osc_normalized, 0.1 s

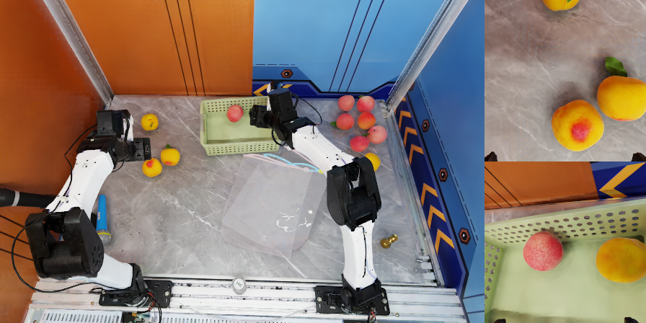R 554 -47 152, 72 36 -60, 18 -92 -34, 72. L 395 350 155, 54 6 -84, 12 -99 0, 82. Camera -99 -11 933, 51 3 -86, 3 -100 -1

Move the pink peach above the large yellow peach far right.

[0.013, 0.043, -0.032, 0.010, -0.012, 0.008, -0.57, 0.000, 0.000, 0.000, 0.000, 0.000, 0.000, -0.77]
